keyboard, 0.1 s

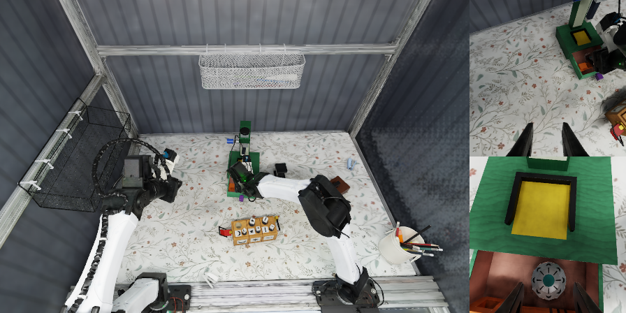R 42 839 547, -1 76 65, 100 0 2, 50. L -204 636 413, 28 70 65, 92 0 -39, 28. Camera 880, -1 77 63, 100 1 0

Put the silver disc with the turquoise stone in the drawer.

R> r8 s3 k1 l1 x1 L> x1
